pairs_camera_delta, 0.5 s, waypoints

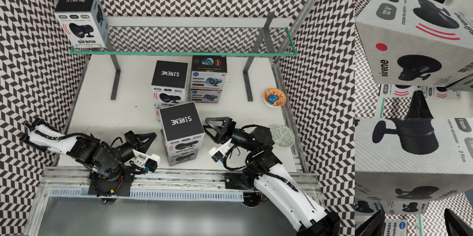R 111 25 734, -92 -38 12, 3 -37 -93, 75. L -88 64 708, 76 -46 45, 1 72 70, 0. Camera 919, 0 -46 -89

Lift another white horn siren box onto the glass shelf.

R: position x=+0 y=+0 z=+0 grip=+1 | L: position x=+1 y=+1 z=+0 rotation rx=-0.2 ry=+0.0 rz=-0.2
